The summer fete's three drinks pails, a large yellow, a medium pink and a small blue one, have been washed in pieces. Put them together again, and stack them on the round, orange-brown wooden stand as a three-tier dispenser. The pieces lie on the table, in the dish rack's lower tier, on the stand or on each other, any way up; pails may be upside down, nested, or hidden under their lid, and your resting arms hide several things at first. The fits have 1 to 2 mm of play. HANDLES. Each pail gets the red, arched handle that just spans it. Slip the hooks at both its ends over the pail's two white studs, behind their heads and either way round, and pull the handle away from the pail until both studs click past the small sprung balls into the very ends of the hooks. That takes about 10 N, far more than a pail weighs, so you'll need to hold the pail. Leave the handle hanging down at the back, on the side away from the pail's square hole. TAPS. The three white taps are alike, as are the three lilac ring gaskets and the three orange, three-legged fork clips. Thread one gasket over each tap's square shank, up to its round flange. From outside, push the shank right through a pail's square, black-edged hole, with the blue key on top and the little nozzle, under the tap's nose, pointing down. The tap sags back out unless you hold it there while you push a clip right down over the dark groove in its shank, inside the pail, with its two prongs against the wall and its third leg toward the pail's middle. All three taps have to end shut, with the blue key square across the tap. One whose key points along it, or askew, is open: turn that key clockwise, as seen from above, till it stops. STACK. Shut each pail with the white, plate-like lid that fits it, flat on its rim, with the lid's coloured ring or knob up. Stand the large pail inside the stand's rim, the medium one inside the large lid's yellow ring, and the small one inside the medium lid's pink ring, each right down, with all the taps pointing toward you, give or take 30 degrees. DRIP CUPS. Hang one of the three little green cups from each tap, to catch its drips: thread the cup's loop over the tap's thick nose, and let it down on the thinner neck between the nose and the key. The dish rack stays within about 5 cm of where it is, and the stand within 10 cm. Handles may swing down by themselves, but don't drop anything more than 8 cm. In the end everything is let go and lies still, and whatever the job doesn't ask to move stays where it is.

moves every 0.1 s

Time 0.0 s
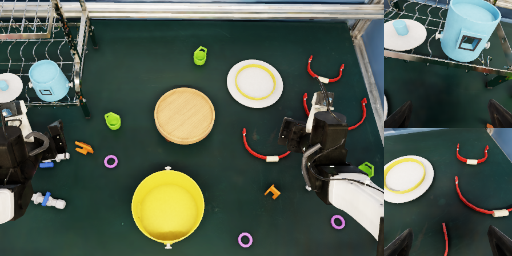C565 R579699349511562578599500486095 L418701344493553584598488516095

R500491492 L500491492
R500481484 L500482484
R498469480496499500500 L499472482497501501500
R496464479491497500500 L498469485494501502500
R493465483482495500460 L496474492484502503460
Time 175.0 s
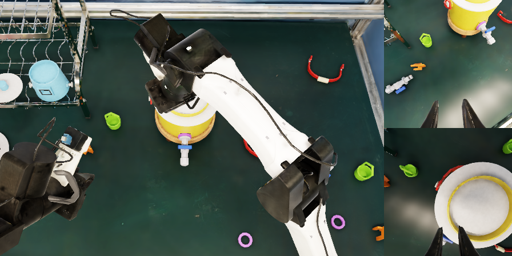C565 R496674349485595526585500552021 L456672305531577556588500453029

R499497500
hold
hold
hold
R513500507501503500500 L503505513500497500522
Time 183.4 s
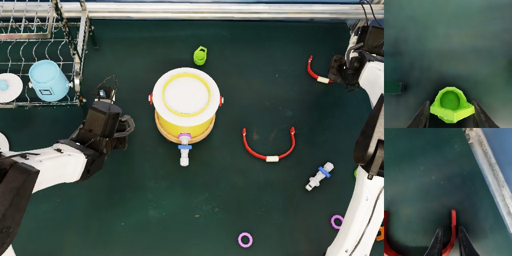C565 R617715399515584553596501472021 L459714354504572569600499495051

R501506499 L502502506
R501504499 L502501505
R501504499 L502501505
R501503499 L501501505
R501504498 L501501504
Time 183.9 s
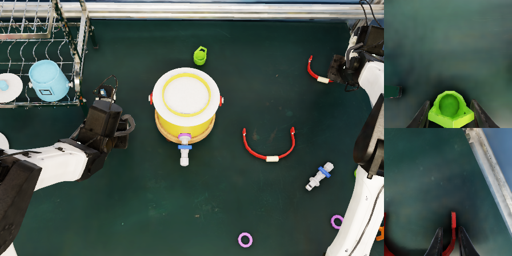C565 R617715399515584553596501472021 L460714355504572570600499495051

R500504498 L500501502
R500503498
R500502498
R500502498
R499501499
hold
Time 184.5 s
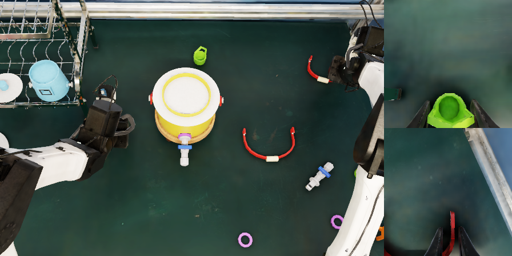C565 R617716399515584552596501472021 L460714355504571570600499494051

hold
hold
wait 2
R500500500500499500478 L500500500500499501468
R500500500500499500478 L500500500500499501468
R500500500500499500493 L500500500500499501484
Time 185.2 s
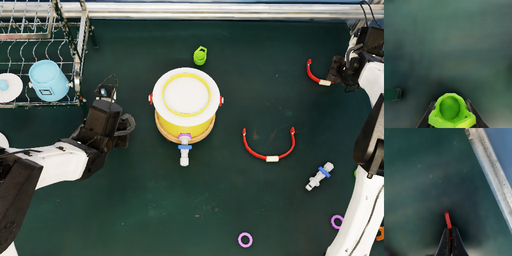C565 R617716399515584552596501471005 L460714356504571570600499494035

R500500500500500500495 L500500499500500501485
R500500500500500500495 L500500499500500501485
R500500500500500500495 L500500499500499501485
hold
hold
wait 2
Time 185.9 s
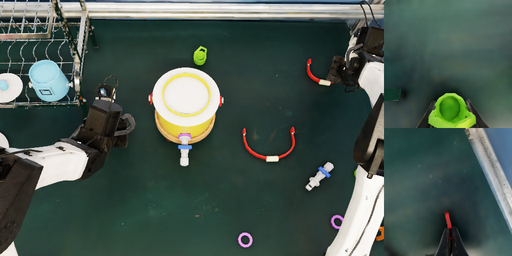C565 R617716399515584552596501471005 L459714356503571570600500496035

R500495500 L500496499
R500491500 L500492499
R500481500 L500481499
R500471500 L500470499
R500472501 L501471499
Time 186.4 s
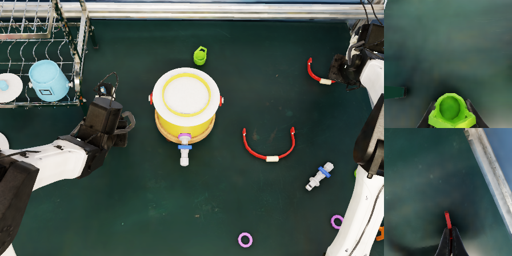C565 R617715399514585551596501471005 L459713355502573569600502496035

R500477500 L501476501
R500481500 L500488499
R500481501 L499495497
R501480502503499499495 L500494498
R501480503504499499495 L500493499
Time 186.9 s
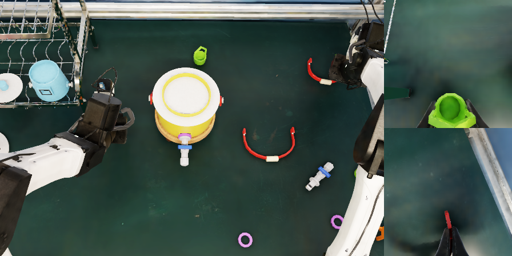C565 R617714398514586549596501472005 L459709356502572569600501496035

R501480503504500499495 L500492499
R502480503504500499495 L501493500
R501484503503500499495 L500496500
R501493501
L500502499
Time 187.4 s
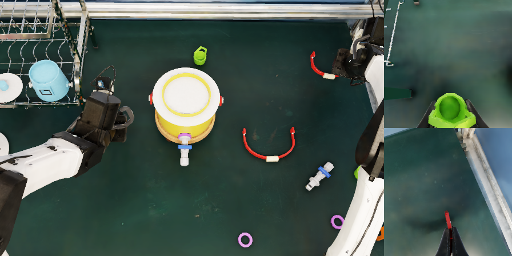C565 R617708399514584552596501472005 L459706356503571570600501496035

R500504500 L500502499
R500504500 L500502499
R500504500 L500502499
R500504500 L500502499
R500504500 L500502499
R500504500 L500502499
R500503500 L500502499
R500503500 L500502499
R500504499
R500505499
R500505499
R499505499
R502502484499499500496 L509497489499500499490
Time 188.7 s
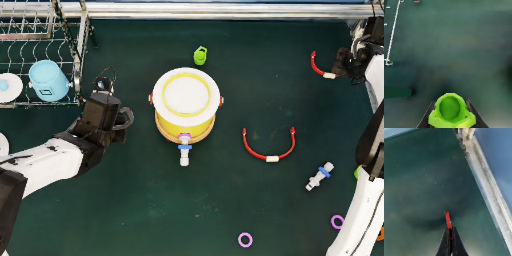C565 R617708399514584553596501472005 L459707355503571570600500496035

R504500469499498500496 L518494477498499499490
R503498469 L517494478
R504485471502498499496 L516491475499497500490
R503477475506497498496 L513492473498495501490
R500480466506495498496 L514494467498494501490
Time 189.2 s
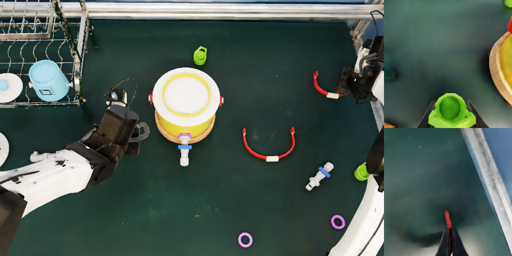C565 R619712385512587547596501473005 L468705347505572569600498494035

R500484475505496498496 L510495475498495501490
R500488476505496498496 L508496474498494502490
R497491475505496498496 L507497472498493502490
R494494464503496499496 L512496466499493502490
R497490476504497499496 L508495474500495502490
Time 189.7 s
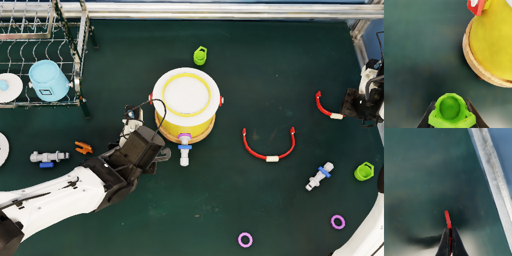C565 R619713370510588547597501476005 L478703335506574567600497495035

R499489486505497498496 L506498476500494502490
R498491490506497498496 L506500475500494503490
R495496485504497499496 L512500470500494503490
R496495488503498499496 L509499477501496503490
R498496495504499499496 L510500481502495502490
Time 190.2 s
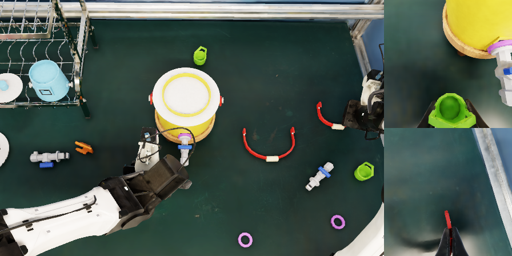C565 R618713363509588547598501478005 L487704322506575566600497494035

R498499499504499498496 L514500483503494502490
R497504498504499499496 L521502479504495502490
R498507498503499499496 L527506481505496502490
R498508500503499499496 L524509486506494503490
R499509500 L521512498507493502490
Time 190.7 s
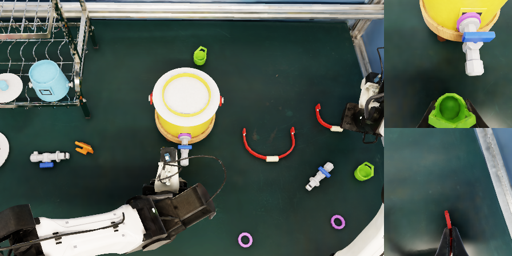C565 R618715363510586549598501479005 L498705313506573568600496495035

R499511499 L517511506508493502490
R498512498 L511508510508494502490
R497512497 L510505513508494501490
R497511496 L510502514508495500490
R496510496 L510502513507496500490
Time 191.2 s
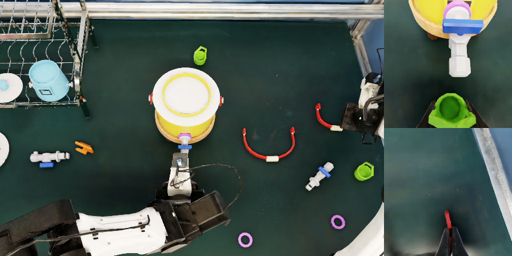C565 R619716363511585552598500479005 L504710314502569572600497499035

R497510496 L507501510506497501490
R496510496 L504499511505498501490
R497509496 L502498512504498502490
R497507496 L501498514504498502490
R497507496 L501498515503499503490
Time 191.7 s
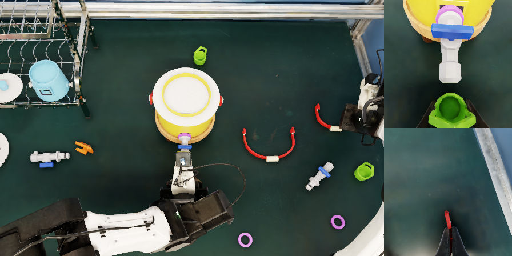C565 R619716364510584553598501479005 L506710316504567574600495500035

R497507496 L499499516503499503490
R497507496 L498500514503499504490
R497507496 L499501510502499504490
R497507495 L499502508502499504490
R497507495 L499501507502499504490
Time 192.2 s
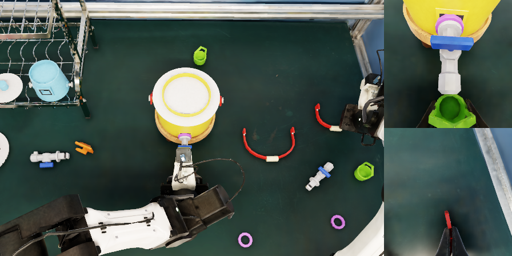C565 R619716364510584553598501479005 L506710319503566575600494500035

R497507495 L498501507502499504490
R497507495 L498501507502499504490
R497507495 L497501506502499504490
R497507495 L496500504501499503490
R497507495 L497500502
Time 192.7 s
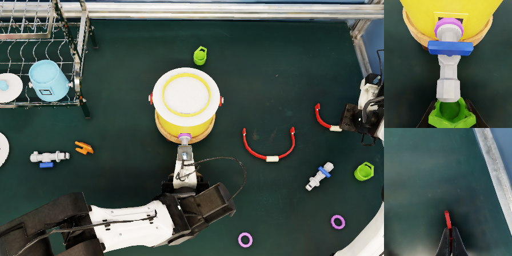C565 R619716364510584553598501480005 L506710320502565576600496501035

R497507495 L498500501
R497507495
R497507495 L499501499
R497507495 L499501499
R497507495
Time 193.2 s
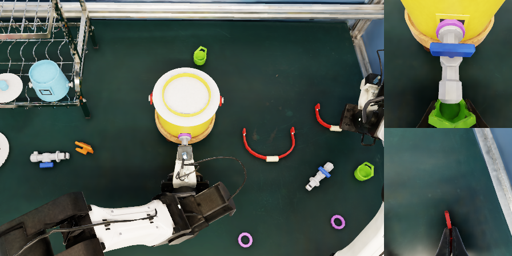C565 R619716364510584553598501480005 L506710320500565576600498501035

R497507495
R497507495
R498503498499500500496 L499497501499500501490
R499500500500500500496 L498494503498501501490
R499500500500500500520 L499493507
R499500500500500500520 L499493509
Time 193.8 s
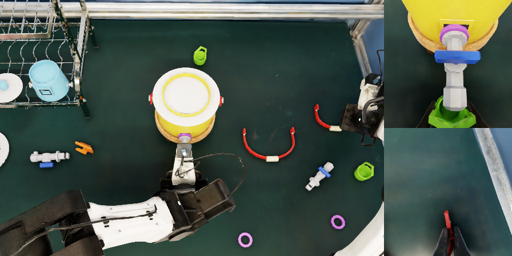C565 R618716364510584553598501480016 L504710322498566575600500502035

R498492495500500500514 L502493511
R497484490 L504494513
R494475482498501502500 L506497514498503499490
R492465477496502503500 L506500514498503499490
R492464478493505507510 L507502508498503499490
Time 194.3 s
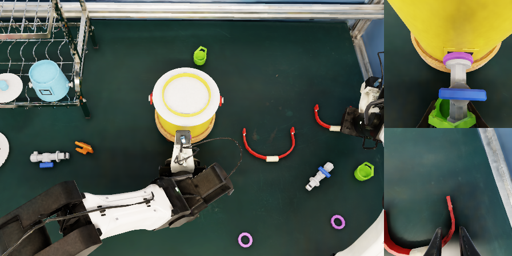C565 R617713359509586550598502479025 L503708328497566575600502503035

R490469480489507511510 L507504502498503498490
R489479481485510514506 L508502498499503497490
R487485480483512516500 L508500498499503497490
R484492476480513517500 L508501498499503497490
R482500472478514517500 L507501498499502497490
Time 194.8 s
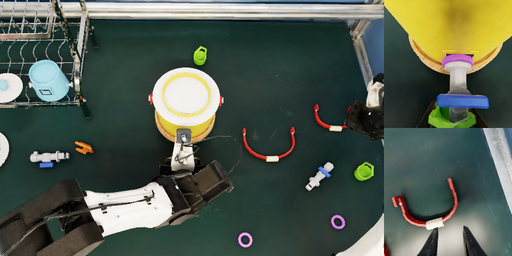C565 R614707354501593537595510470032 L504708329497566575600502502035

R480502469476514517500 L506501498499502497490
R479500468476514516500 L504501498
R479495469476515515500 L503501498
R479492469476515514500 L501501498
R479489468476515513500
